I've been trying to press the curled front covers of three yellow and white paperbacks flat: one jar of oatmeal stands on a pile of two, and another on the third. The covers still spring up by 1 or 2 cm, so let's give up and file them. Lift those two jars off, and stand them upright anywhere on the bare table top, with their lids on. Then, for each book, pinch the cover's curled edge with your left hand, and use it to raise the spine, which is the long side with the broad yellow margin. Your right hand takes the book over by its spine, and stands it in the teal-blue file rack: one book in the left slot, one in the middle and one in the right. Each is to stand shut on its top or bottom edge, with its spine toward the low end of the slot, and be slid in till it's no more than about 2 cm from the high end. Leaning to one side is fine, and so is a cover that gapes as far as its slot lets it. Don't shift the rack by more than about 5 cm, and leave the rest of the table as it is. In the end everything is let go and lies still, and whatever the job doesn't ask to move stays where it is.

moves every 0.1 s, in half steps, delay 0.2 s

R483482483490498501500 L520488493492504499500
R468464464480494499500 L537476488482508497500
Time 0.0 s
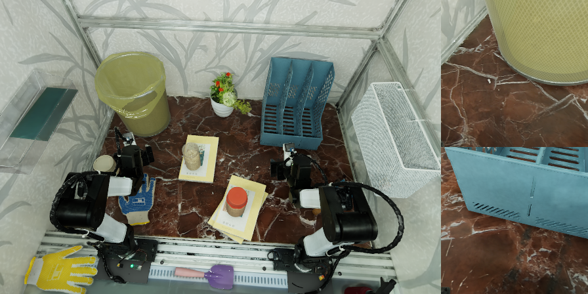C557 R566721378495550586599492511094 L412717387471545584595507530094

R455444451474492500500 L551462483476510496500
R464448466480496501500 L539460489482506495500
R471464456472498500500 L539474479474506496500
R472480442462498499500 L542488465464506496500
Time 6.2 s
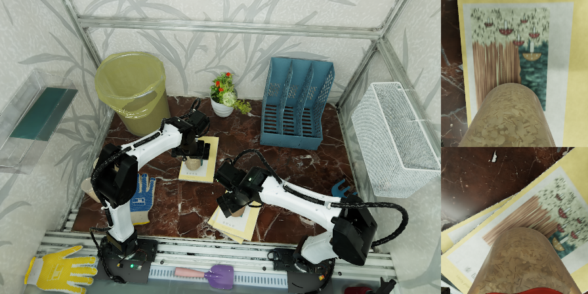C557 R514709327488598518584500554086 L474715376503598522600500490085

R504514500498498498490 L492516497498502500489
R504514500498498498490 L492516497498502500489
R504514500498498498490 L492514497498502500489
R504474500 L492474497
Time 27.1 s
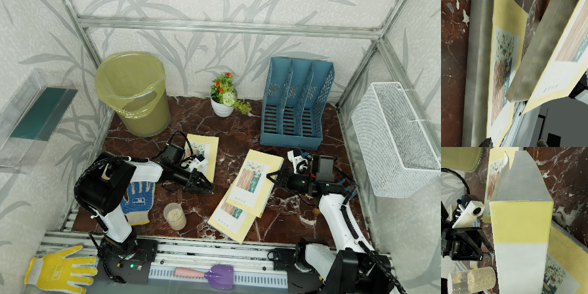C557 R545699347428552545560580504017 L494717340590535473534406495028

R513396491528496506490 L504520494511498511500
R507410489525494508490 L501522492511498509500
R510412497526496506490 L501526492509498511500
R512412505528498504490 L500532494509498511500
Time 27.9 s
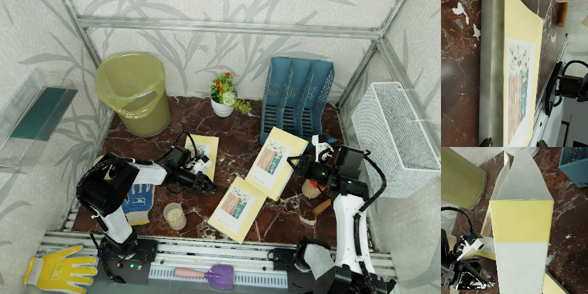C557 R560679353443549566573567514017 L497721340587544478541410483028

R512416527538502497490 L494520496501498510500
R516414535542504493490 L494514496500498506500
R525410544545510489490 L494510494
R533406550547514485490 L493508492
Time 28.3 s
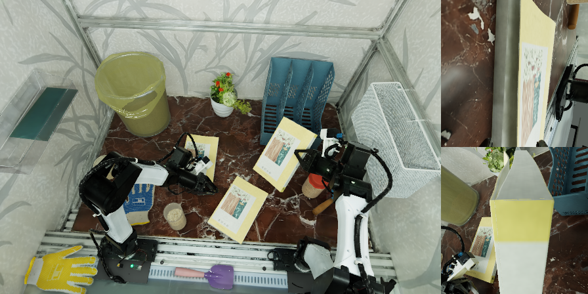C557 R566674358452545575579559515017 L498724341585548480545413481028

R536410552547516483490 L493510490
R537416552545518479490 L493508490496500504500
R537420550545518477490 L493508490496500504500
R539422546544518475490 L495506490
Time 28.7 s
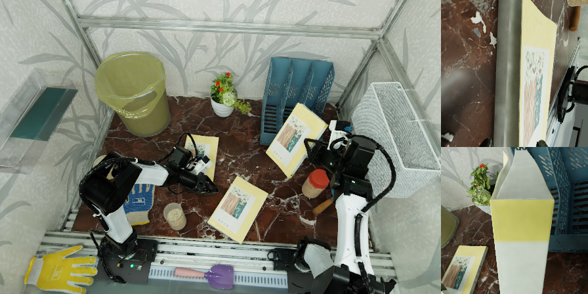C557 R574668366469538587589545512017 L498725341585549481545413480028

R539424540542518471490 L495504492
R536428534540518467490 L498502494
R534432524536516466490
R527438516532512468490
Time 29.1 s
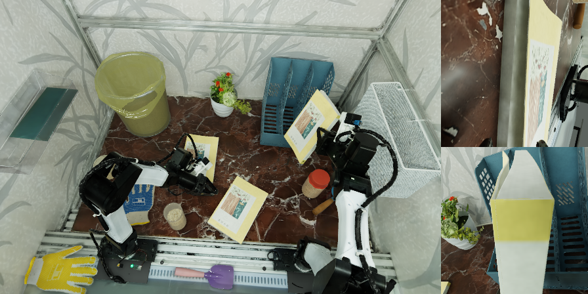C557 R585662373491529595596529500017 L497726340584550480546413481028

R519442511528506474490
R510448505525502478490
R502452502523498482490
R496456500521494487490
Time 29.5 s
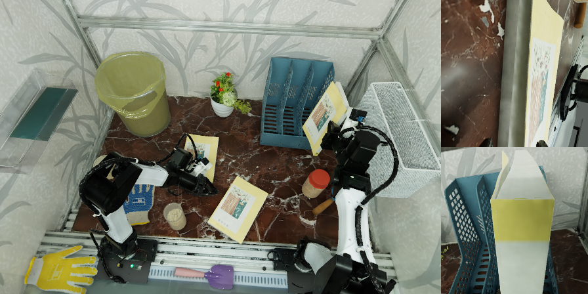C557 R593658375508522597599512489017 L497726340584550480547414482028

R494458498519494489490
R492458499519492489490
R492460499519492491490
R492458499519492491490
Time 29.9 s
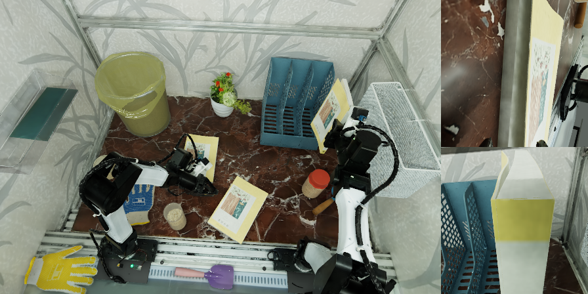C557 R597656375514519597599504485017 L497726340584550480547414482028

R486462499518490493490
R480464499518488497490
R476466502516484499490
R474468502516484501490
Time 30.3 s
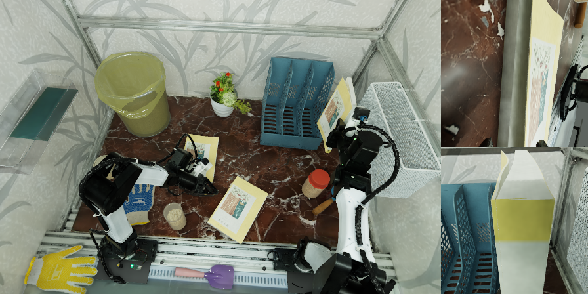C557 R599655375519517597598498481017 L497726340584550480547414482028

R472468502516484501490
R472468502516484501490
R474470500514484501490
R474474500512486501490
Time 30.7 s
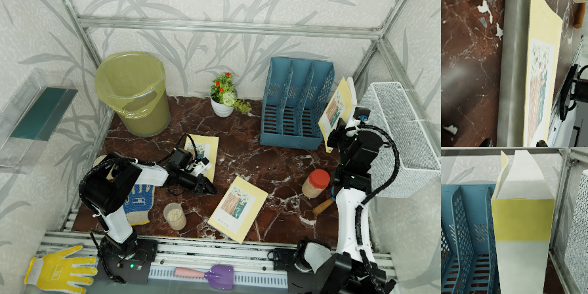C557 R599654375519515597598498481017 L497726340584550480547414481028

R478478497510488503490
R484484497506492502490
R490492497504494502490
R496498498
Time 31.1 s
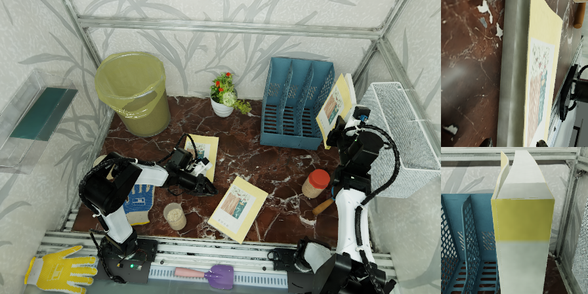C557 R597651375515510598599499485017 L497726340584550480547414481028

hold
R502506500
R504504500
R504504500
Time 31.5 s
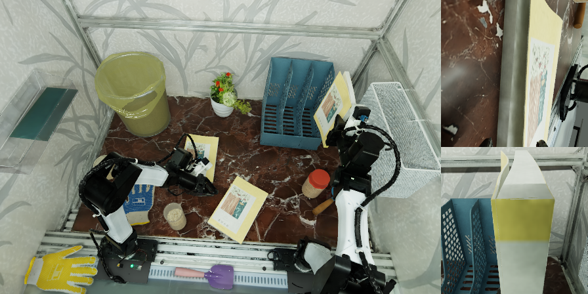C557 R596650375512508599599499488017 L497726340584550480547414481028

R504504500
R504504500
R504504500
R504504500
R502504500
R502504500
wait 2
R504498530506500498490
R508492560512500495490
R511486581518500495490
R512490589516502495490
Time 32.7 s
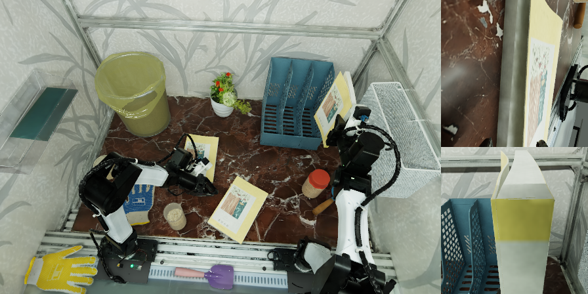C557 R597651377512508599599499488017 L497726340584550480547414481028

R508480586518500495490
R506468586520500495490
R504456562520502495490
R504464562518502495490
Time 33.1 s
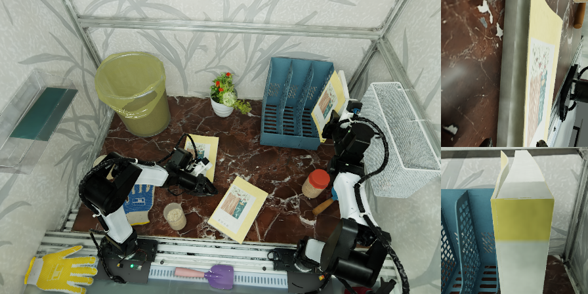C557 R599660390512511599599500488017 L497726340584550480547414481028

R504474568516500497490
R508486586514500497490
R504488566512500497490
R500492566512500497490
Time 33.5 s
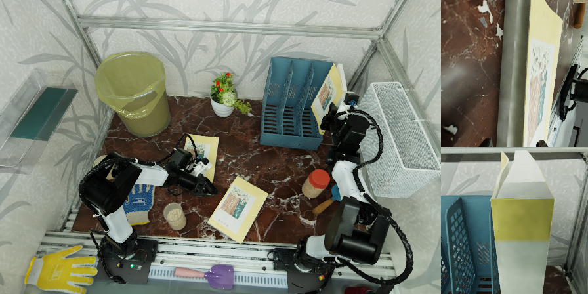C557 R601661399513509599599499487017 L497726340584550480547414481028

R501490570514500497490
R503486578516500497490
R501504576516500497490
R501516572516500497490
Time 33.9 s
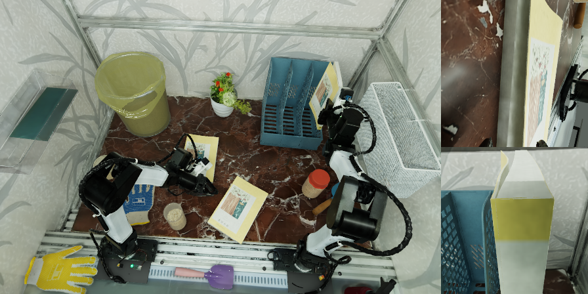C557 R602666409513510599599499487017 L497726340584550480547414481028

R498510560516500497490
R498518554516500497490
R495520550516500497490
R495514548516500497490
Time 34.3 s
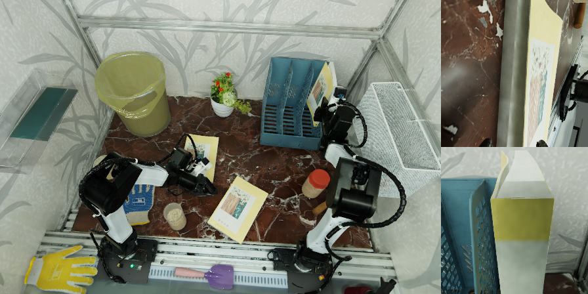C557 R603676419513510599599499487017 L497726340584550480547414481028

R495526548514500497490
R493528547512500499490
R493526547512500499490
R493514539512500499490
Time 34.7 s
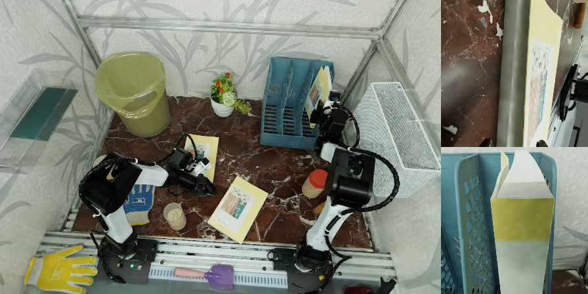C557 R604685424513509599599499487017 L497726340584550480547414481028

R494506528512498497490
R493500522512500497490
R493498520510500497490
R493500520510500499490
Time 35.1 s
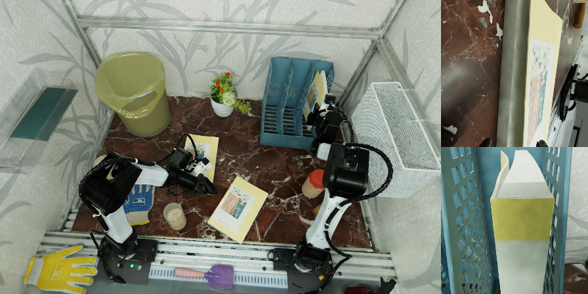C557 R604693428513510599599499487017 L497726340584550480547414481028

R493498518508498499490
R491498517508498499490
R491498517508498499490
R491498515508498499490
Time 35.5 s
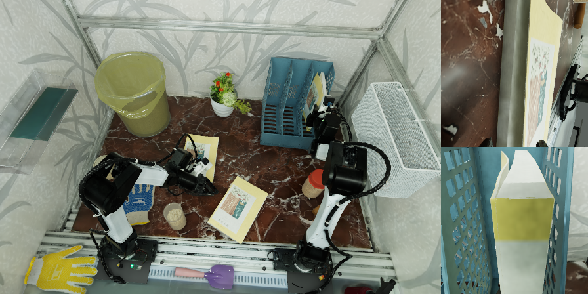C557 R604696428514511598599499486017 L497726340584550480547414481028

R491504515506498500490
R491504515
R491504513
R491502513
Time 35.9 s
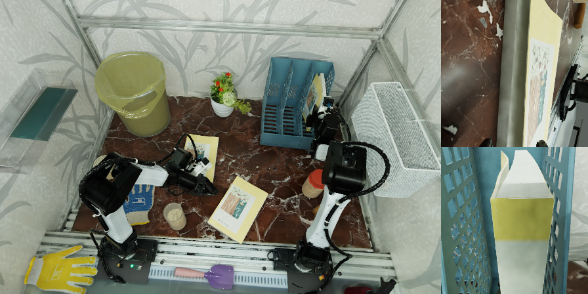C557 R604697429514510599599499486017 L497726340584550480547414481028

R491502513
R491502513
R491502513
R491502511
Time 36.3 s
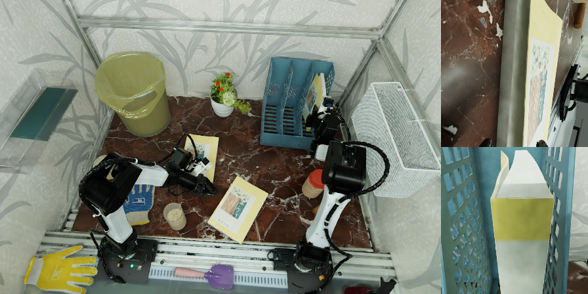C557 R604697429514509599599499486017 L497726340584550480547414481028

R493502509
R494502504
R496502502
hold
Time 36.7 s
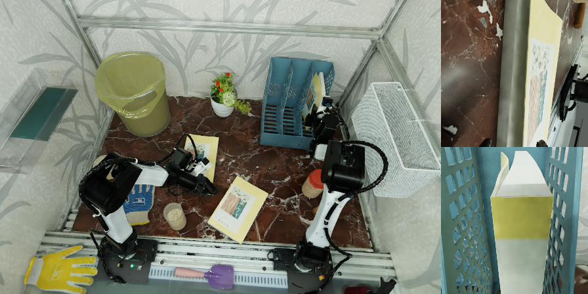C557 R604697430513507599599499487017 L497726340584550480547414481028

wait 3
R500502500498500500520 L512502493
R500502500498500500520 L525506486
R497488486496500500517 L535510480498502500500
R496492468486500503500 L539512479
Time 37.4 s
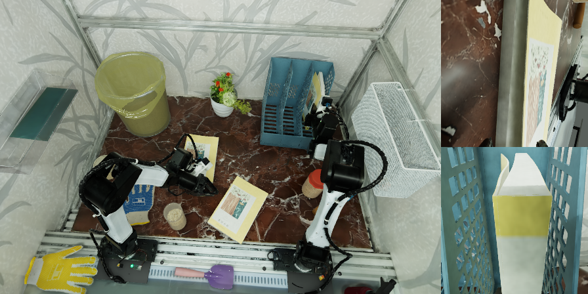C557 R603696431513506599599499487027 L498725339584550480546413481028

R494478446484500503500 L526514492
R493462430484500503500 L512518499496496502500
R496466432486500503500 L500520504496494504500
R497476430484502503500 L496522504494496504500
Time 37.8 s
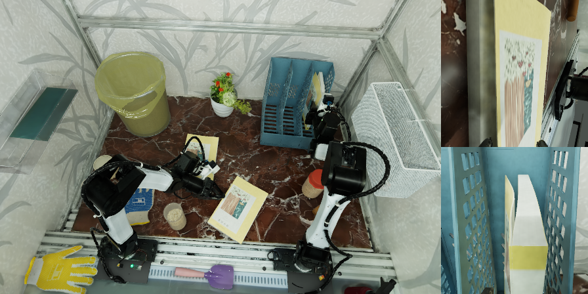C557 R602690428513504599599499487036 L504724335585548478544413479028

R497492426480500503500 L496522502494496506500
R497500424478500505500 L496520502496498504500
R487512421473496514500 L496516502
R479530419463492522500 L496510502
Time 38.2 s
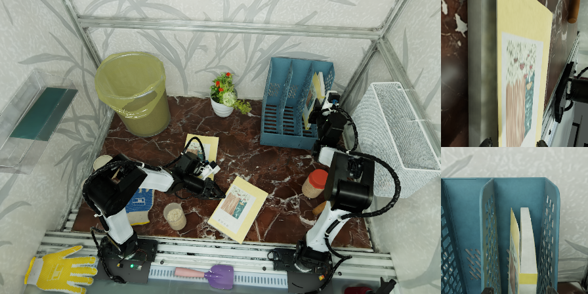C557 R600677419513501599599499488036 L504725335585549478545413480028

R470552416454488531500 L498504502
R466566414450486535500
R462578410446484538506
R458588409444484538506
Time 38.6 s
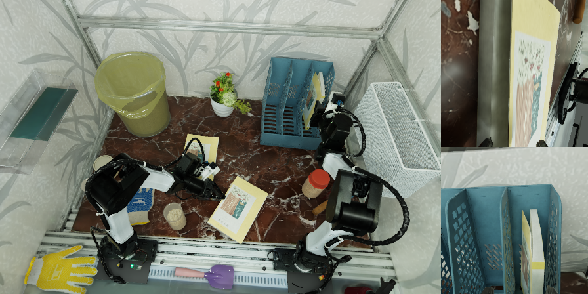C557 R596671408508507599600505492036 L504727336584549478546413481028

R452590407443484540505 L504502500
R448592405443484540500 L510500497500498500500
R445592401443484540500 L516500495
R441594400443484540500 L519498491498498500500
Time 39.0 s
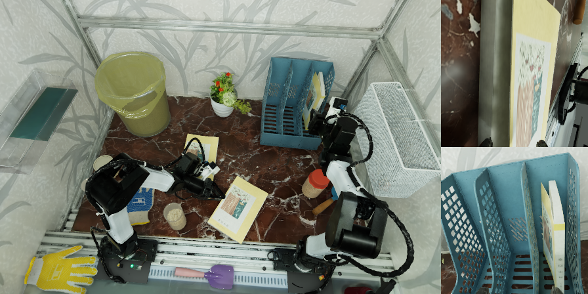C557 R589672398497521598598519498043 L504727336584549479546413481028

R437594398443482542505 L525496484
R435592396443482542505 L529492480
R435592394443482542505 L532488476
R433592392445484542500 L532484474500502500500
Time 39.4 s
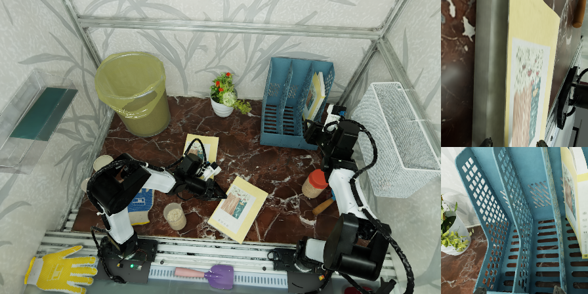C557 R582675387485535593594534502047 L506727335584550480546413482028

R431592390445484542500 L525484482502500500472
R428590388445482542500 L516484493502500498472
R426586389445482542500 L510482501502500496489
R426584389445480542500 L508484501506500498500
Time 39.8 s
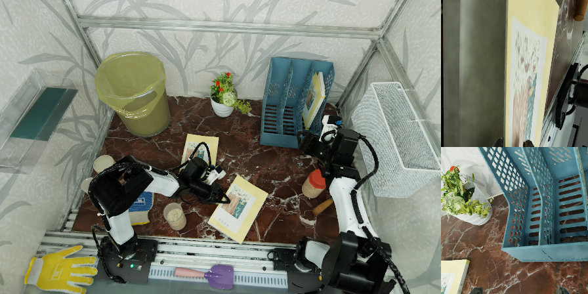C557 R574680376472545585587550502050 L510727331584550478548414483007

R426584387445480542506 L508484501506502498500
R428582384447480542506 L508484501506502496500
R428580383447482542505 L508464497507502486499
R428576383447482542500 L507442491508504473499
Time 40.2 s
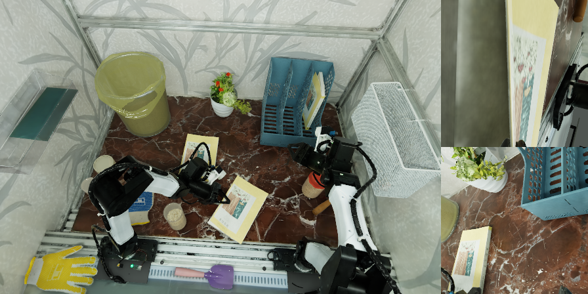C557 R565686366458552574577563499054 L510727331584550478548414484002

R430572384447482542500 L500428500506502468499
R434572384447482542500 L495424508500502466499
R450560405456486533500 L495442508496502474499
R454554409460486533505 L485448517492502476499
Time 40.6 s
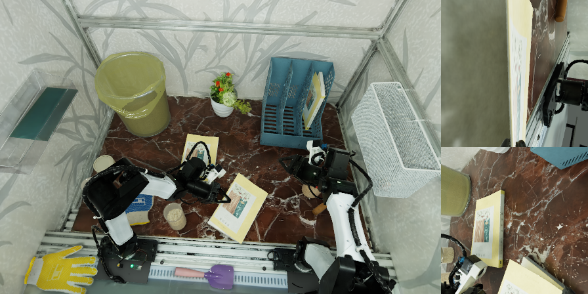C557 R557692354444555562566574494057 L510721331588543479540410480002

R458548415462486531505 L481448515489502479499
R458550413462486531500 L479446513488504477499
R467542426468490524500 L486452507491504481499
R471538430469490522500 L488454499493506480499
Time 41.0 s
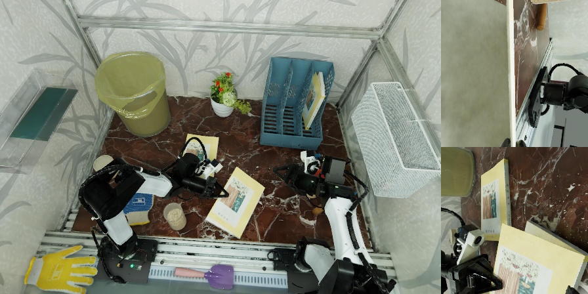C557 R552697346434554552558581489062 L508716335591536481533407482002

R474532434471492520500 L486458497493508482499
R476534433471492520500 L484458497493508482499
R476534435473492520500 L486460497493508482499
R478532437475492518500 L486462495493508484499
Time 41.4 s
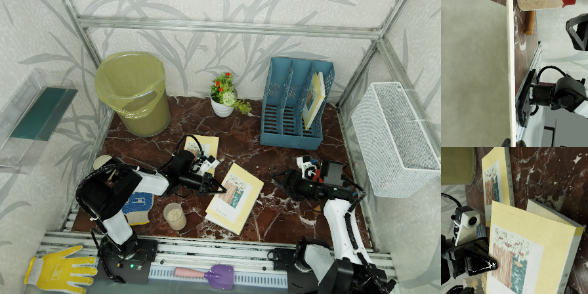C557 R549699342429553546553584485062 L506713337593530481528405485002

R480530441475494518500 L488464495493508484499
R480528441475494518500 L486464495493508484499
R482528443475494516500 L488466495495508484499
R484526447479494513500 L491470493495508488499
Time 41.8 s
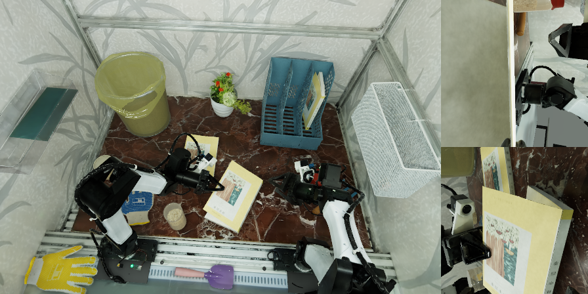C557 R547701339426552542549585483062 L504710338595526480524404488002

R487522453481496513500 L493474490497508490499
R487522455481496511500 L495476488497508490499
R487522457481496511500 L495476488497508490499
R487520457481496511500 L497476488497508492499
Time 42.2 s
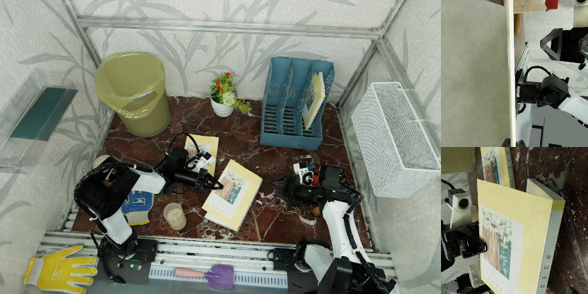C557 R547701337424551541548586482062 L503709339595524480522403489002

R487520457481498511500 L497478488497508492499
R490518463481498509500 L497480488499508492499
R492512470484498507500 L497484488500508494499
R495506482488500505500 L499492492500506496499
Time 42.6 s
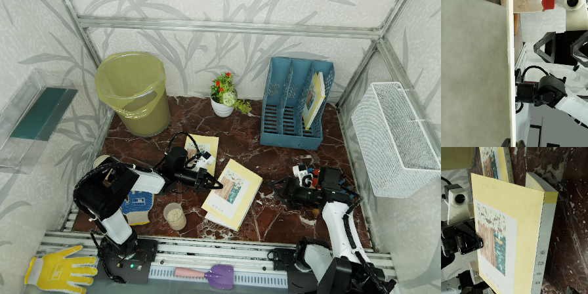C557 R546703335423550538546586480062 L503708339595522480520403489002

R497504488492500503500 L500496496
R497504492
hold
hold
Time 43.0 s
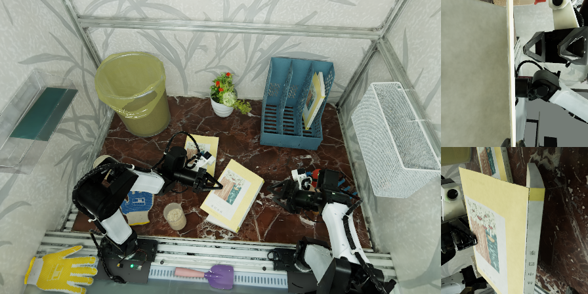C557 R545704332421550536544586476062 L503706337595519476517402489002

hold
hold
R475514510
R451528519
R446532526500502498500
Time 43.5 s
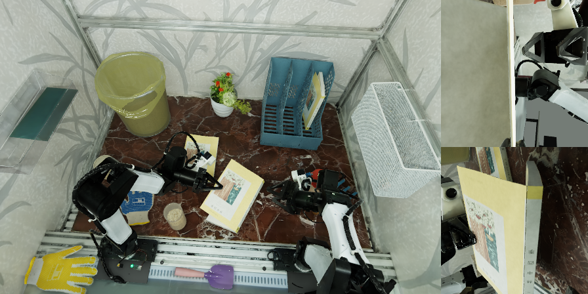C557 R545704332421550535544586475062 L503706337595519476517402489002

R449530545502510498500
R448528562506514496500
R450526561506514498500
R456518565510516497500
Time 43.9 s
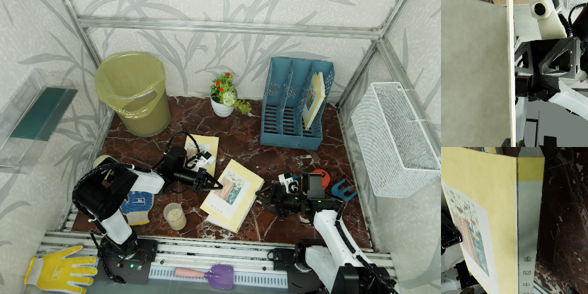C557 R534711330419551528545586474062 L503706337595519476517402489002

R462512567512518499500
R478502558516516499486 L502518502496498504499
R495504544514516499485 L504534502493500509499
R508508532510514497475 L504546502491500511499
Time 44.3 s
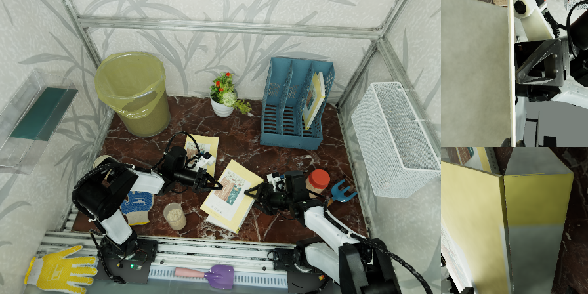C557 R526716334419552527545585472059 L503706337595520476518402490002

R509510521508510497483 L506552504489500513499
R509506521510508497475 L508556501487500515499
R509506519510506497483 L508556503489500515499
R507502520508506497475 L508542503493500513499
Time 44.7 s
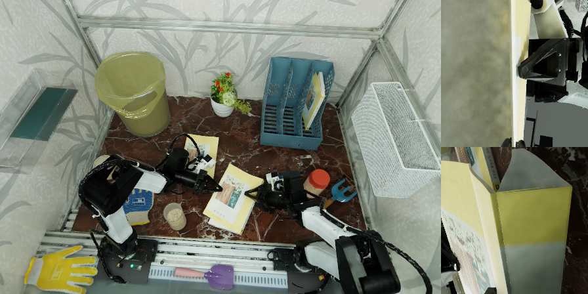C557 R526718335420552530544585472029 L503712337594523475522403495002

R509508517504508496482 L508516505
R507500520504510498484 L506508506506500502499
R507500520502510498484 L504508506508500501499
R507500520502510498484 L504508504508500501499
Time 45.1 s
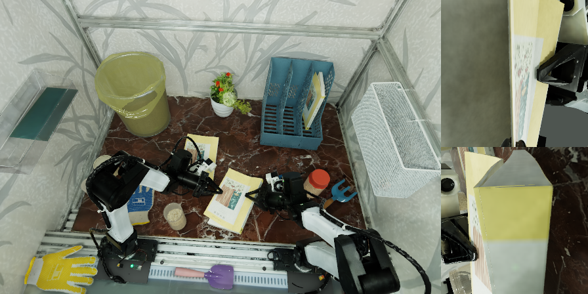C557 R526719335419551530545586476017 L503717337593526473528404502002

R507500520502510498490 L504508504508500501520
R507500518500510498490 L504508504506500500520
R505500516500508500490 L504508504504498500514
R505500512500506498490 L502508502
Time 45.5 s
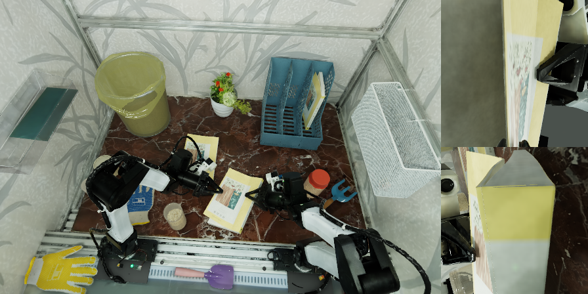C557 R526719336420551531545586475017 L503717337593526473527404500013

R505500508 L500506500
R504500504 L498504498
L476498504
L456490507
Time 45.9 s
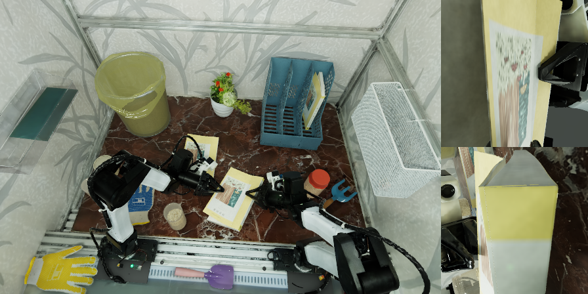C557 R527719337420551533544586474017 L504717338593527474527404497020

L439482510496500502508
L429468511498502500508
R511476513514502493490 L425470519502496500505
R520452529527504488490 L426480527504486502500
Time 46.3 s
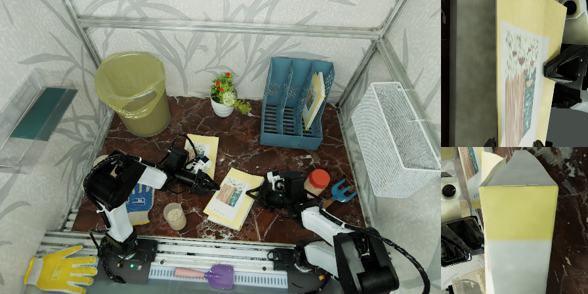C557 R527719338421551534544586474017 L498718341593529477529404499025

R520448531529504488490 L439490518502486502500
R516428535539500487490 L441494522504484502500
R516414537545496487490 L438496528504480504500
R512416533543494489490 L444498526502480504500
